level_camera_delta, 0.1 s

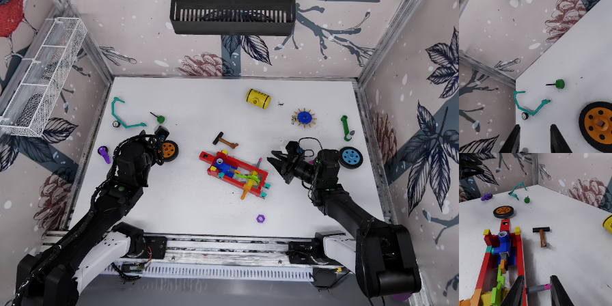R 135 766 375, -79 24 57, 59 3 81, 27. L -276 716 429, -9 31 95, 69 70 -17, 28. Camera 908, -1 89 45, 100 1 0

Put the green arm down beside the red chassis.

R526507509485505492501 L500500500500500500500
